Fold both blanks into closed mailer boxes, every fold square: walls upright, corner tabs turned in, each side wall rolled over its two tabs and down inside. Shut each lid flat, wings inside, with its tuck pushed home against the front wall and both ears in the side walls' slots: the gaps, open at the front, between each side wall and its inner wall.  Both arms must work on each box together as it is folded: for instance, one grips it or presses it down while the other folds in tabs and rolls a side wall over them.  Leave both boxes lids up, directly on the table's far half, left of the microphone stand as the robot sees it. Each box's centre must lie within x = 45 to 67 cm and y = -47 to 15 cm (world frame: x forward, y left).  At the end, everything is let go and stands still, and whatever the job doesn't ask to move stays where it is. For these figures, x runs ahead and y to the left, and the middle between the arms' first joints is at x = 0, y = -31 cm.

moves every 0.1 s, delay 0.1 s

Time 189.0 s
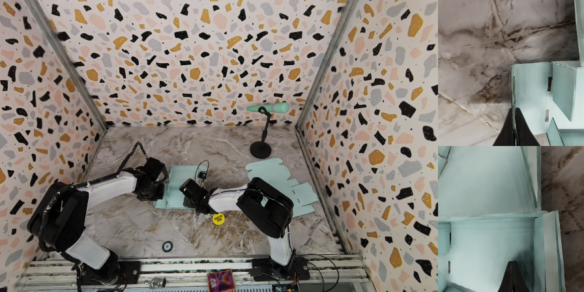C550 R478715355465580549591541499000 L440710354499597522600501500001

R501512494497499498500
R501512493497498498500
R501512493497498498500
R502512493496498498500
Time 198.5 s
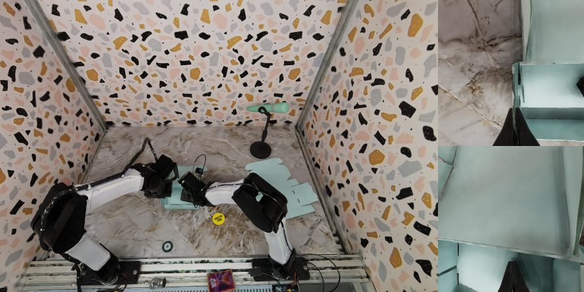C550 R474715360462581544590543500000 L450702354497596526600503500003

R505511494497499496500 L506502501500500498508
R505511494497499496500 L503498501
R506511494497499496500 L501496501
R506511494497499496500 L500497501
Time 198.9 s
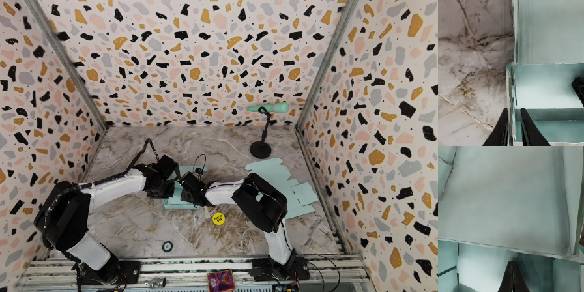C550 R474715360462581544590543500000 L452703354499597525600501499013

R506511494497500496500 L499497501500499500512
R505511494497500496500 L499497501500499500512
R506511494497499496500 L499497500500500500506
R506511494497500496500 L498499499
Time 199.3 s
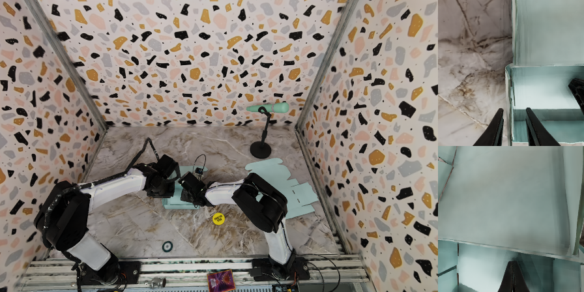C550 R474715360462581544590543500000 L452703355499597526600501500024

R505511494497499496500 L498500498
R506511494497500496500 L498500498
R506511494497499496500 L497484499
R505511494497499496500 L497468499
R505511494497500496500 L498462500
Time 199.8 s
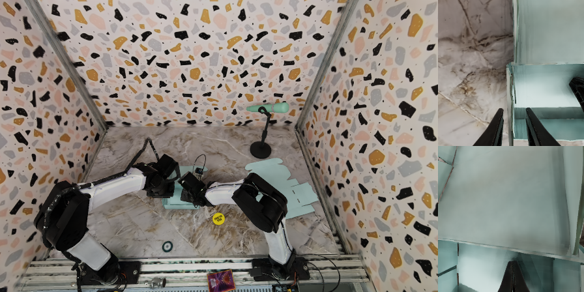C550 R474715360462581544590543500000 L452700355499597525600501500024

R506511494497500496500 L497464498
R506511494497500496500 L494480495
R505511494497499496500 L494493493
R506511494497499496500 L483498497498500502506
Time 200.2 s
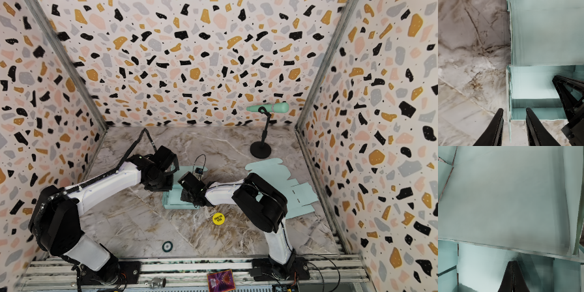C550 R474715360462581544590543500000 L452691355500597526600500500024

R506511494497499496500 L474497501499500501506
R506511494497500496500 L474496502
R505511494497499496500 L477499500500502500507
R506511494497500496500 L482503497499503501507
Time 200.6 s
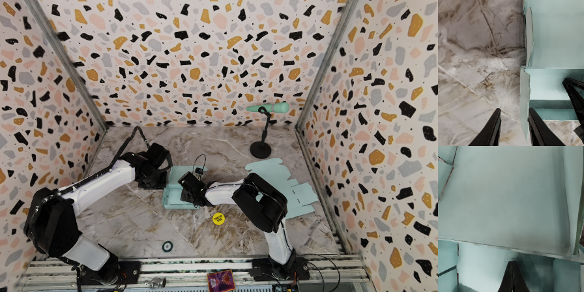C550 R474715360462581544590543500000 L446689357499596527600500503032

R506511494497500496500 L488507496499503501500
R505511494497499496500 L492507497
R505511494497499496500 L497510496
R505511494497500496500 L499512498
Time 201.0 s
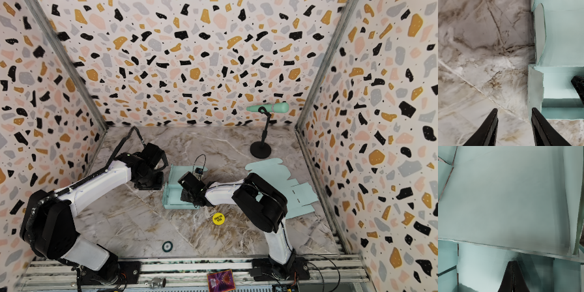C550 R474715360462581544590543500000 L443691356499597525600501501036

R506511494497500496500 L499513499
R506511494497500496500 L500509500
R506511494497499496500 L500509501
R505511494497499496500 L500510501
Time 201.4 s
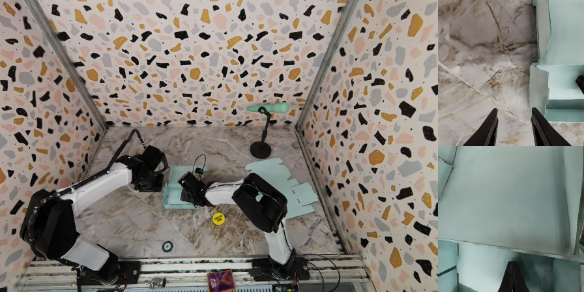C550 R474715360462581544590543500000 L443693356499597525600501501036

R506511494497500496500 L500512500
R506511494497500496500 L500513500
R506511494497499496500 L500511500
R506511494497499496500 L500509500
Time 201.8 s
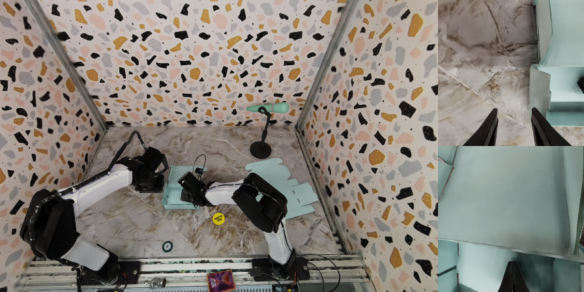C550 R474715360462581544590543500000 L443695356499597526600501501036

R506511494497499496500 L500508500
R505511494497499496500 L499507499
R505511494497500496500 L499507499
R506511494497500496500 L499507498
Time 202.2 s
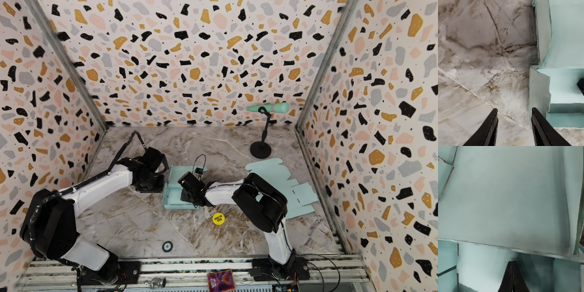C550 R474715360462581544590543500000 L443695356499596526600501501036

R506511494497500496500 L499506499
R506511494497499496500 L500504500
R506511494497499497500 L500502500
R506511494497500497500
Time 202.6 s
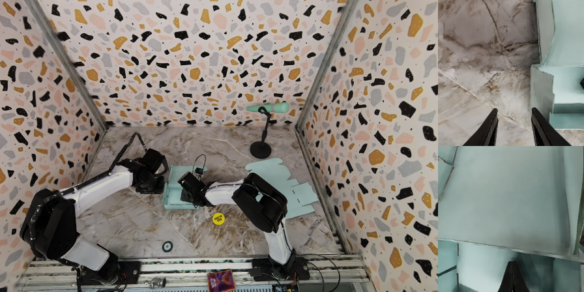C550 R474715360462581544590543500000 L443696356499596526600501500036

R506511494497500496500
R506511494497500496500
R506511494497499496500
R506511494497499496500
R506511494497500496500 L504503499
R506511494497500497500 L509504499
R506511494497500496500 L513505500
R505511494497499497500 L516503500500498500500
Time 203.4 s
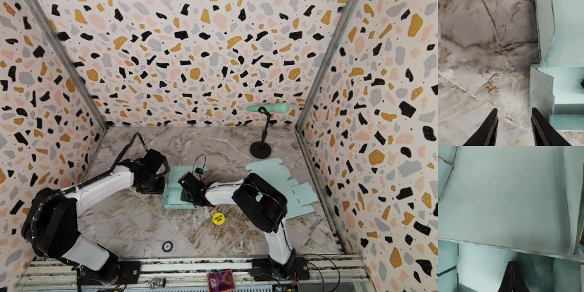C550 R474715360462581544590543500000 L444698356499597525600501499036

R505511494497499497500 L517503502
R506511494497500496500 L516502504501497500500
R506511494497500496500 L516501506502497500500
R506511494497500496500 L516499508503498499500
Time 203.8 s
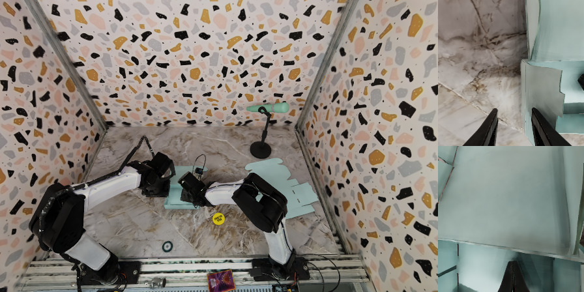C550 R474715360462581544590543500000 L449702354498598522600502499036

R506511494497499497500 L515505509504498499500
R506511494497500497500 L513511509505498499500
R506511494497499496500 L509509508504498500500
R506511494497499496500 L504506505503497500500
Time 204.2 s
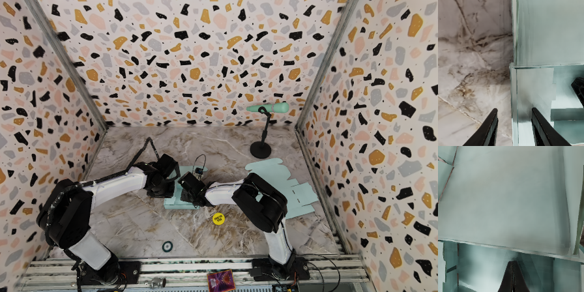C550 R474715360462581544590543500000 L453705355500597523600501499036

R506511494497500496500 L500501504503497501500
R506511494497500496500 L499502503503498501500
R506511494497500496500 L499505502
R506511494497500497500 L499504502
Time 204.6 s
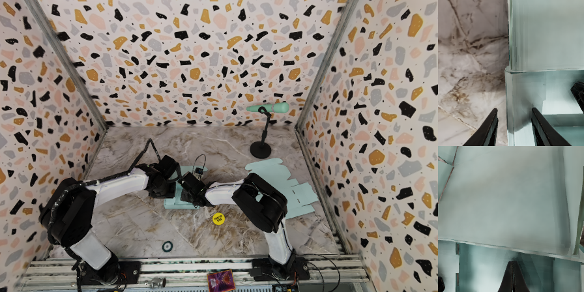C550 R474715360462581544590543500000 L453706355500597524600500499036

R506511494497499496500 L499502502
R506511494497500496500 L499506502
R506511494497500496500 L499510501
R506511494497500497500 L499510501
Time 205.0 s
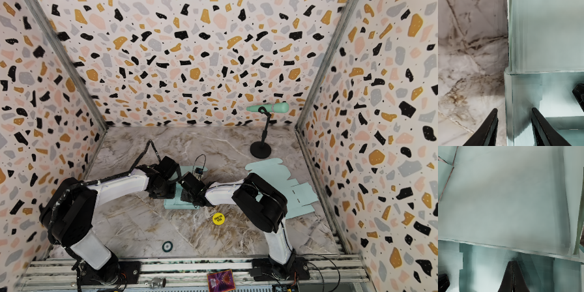C550 R474715360462581544590543500000 L453708356501597525600500500036

R506511494497500497500 L498509501501498502491
R506511494497500497500 L497507502502498501491
R506511494497500496500 L497506502502498501495
R506511494497499496500 L495505502501499502492
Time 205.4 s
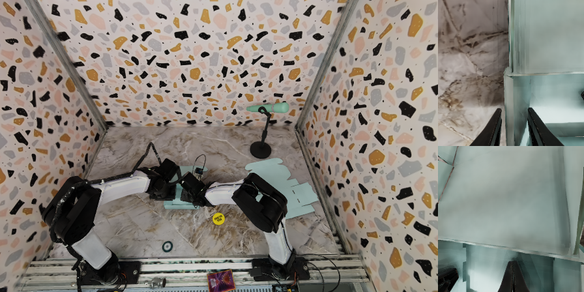C550 R474715360462581544590543500000 L453711355500597524600500500027

R506511494497499497500 L494504503501499502492
R506511494497500496500 L494503502501499502485
R506511494497500496500 L492502502501499502489
R506511494497499497500 L493501502501499502492
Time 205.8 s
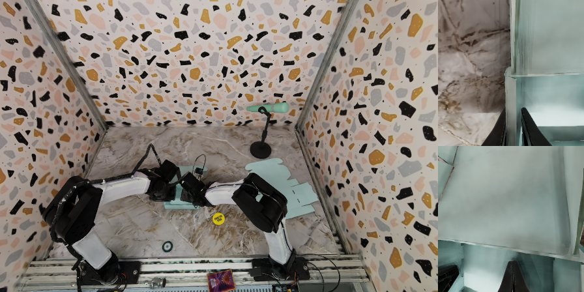C550 R474715360462581544590543500000 L452712355500597524600500500008

R506511494497500497500 L497499502
R506511494497500496500 L497499502
R506511494497500496500 L497499502
R506511494497499496500 L497499502
R506511494497500497500 L497499502501499501506
R506511494497500497500 L497499502
R506511494497500496500 L497499502
R506511494497500496500 L498499502
R506511494497500496500 L498499502
R506511494497500497500 L498499502
R506511494496500497500 L498499502
R506511494496499496500 L498499502
R506511494497499496500 L498499502
R506511494497500496500 L498499502
R506511494496500497500 L498499501
R506511494496500496500 L498499501
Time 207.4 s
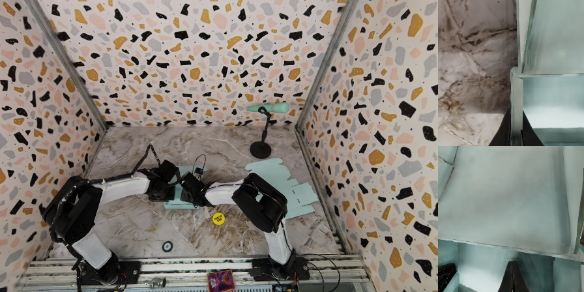C550 R473715360462581545590543500000 L451712355499597525600501500005

R506511494496499496500
R507511493496500496500
R507511493496500496500
R508496491496500496500
R510481489496500496500
R510481489496500496500
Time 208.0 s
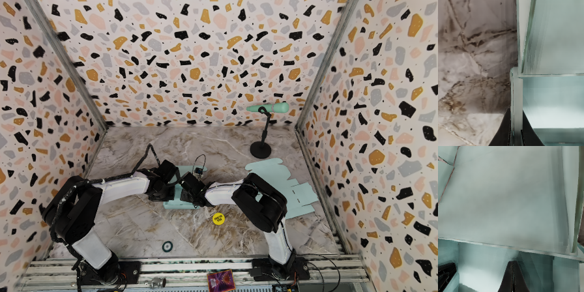C550 R473715360462581544591542500000 L451712355499597525600501501005

R511472489497500497500 L500499500501500500514
R507461491 L501500500500500499514
R504448493 L502500499499501498526
R499434496502500504500 L505500497498501497518
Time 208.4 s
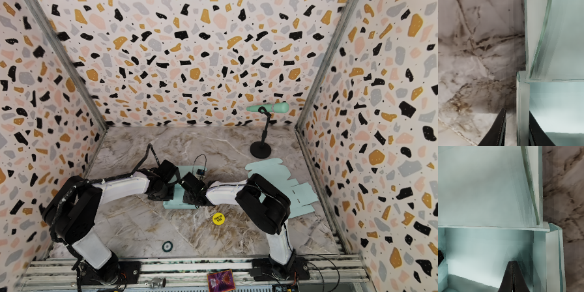C550 R479714355470587538594534498000 L449712357496596527600504502027

R495424501504500507500 L506488496498502497509
R493419502505500509500 L507475496498502497500
R507429503503499511500 L507470497498502497500
R521440503500498512500 L508468500499502496500
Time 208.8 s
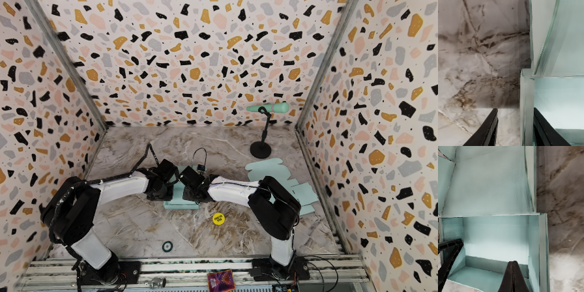C550 R480701354469587538594534498000 L449708356496596527600504502036

R532449504499496513500 L507474498499502497500
R527460506500497511500 L505484494497502498500
R526468503499495511500 L505478495497502498500
R526473501498493513500 L506469496498502498500
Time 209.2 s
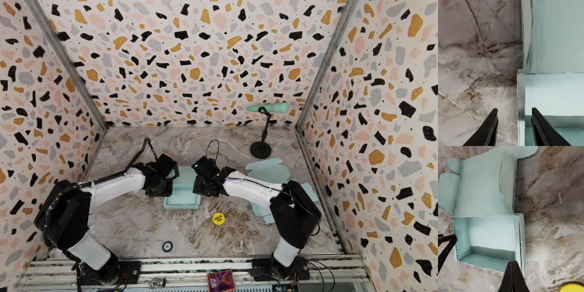C550 R490694355464587533592539496000 L449703356496596526600504502036

R525475500498493513500 L507466498499502497500
R521479508500494514500 L520469495503502497485
R511484511501492516500 L532476489507502498485
R506488512502492515500 L537482488508501499492
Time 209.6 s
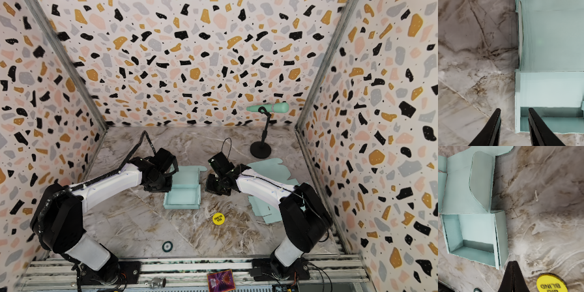C550 R501697355458588523589544494000 L453694356497595530600503501021

R496489522503493517500 L540487492510500498479
R485490531504492519500 L538490499513497498479
R483493535503492520500 L528492504511517506494
R485488539504492520500 L518494506507538516500
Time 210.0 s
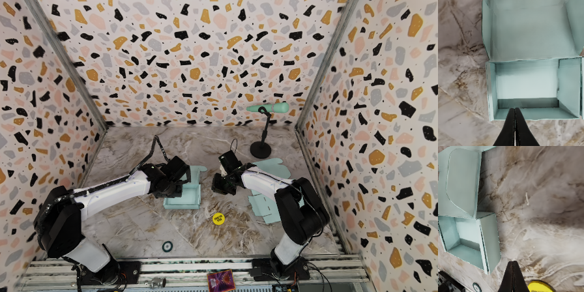C550 R504705359450585513585552492000 L464692352498592539600504495000

R485479542506492522500 L509496507503555525500
R484474544508492523500 L506497507502564530500
R486477542507492522500 L506498506501570532500
R487480539506492521500 L507498505500573533500
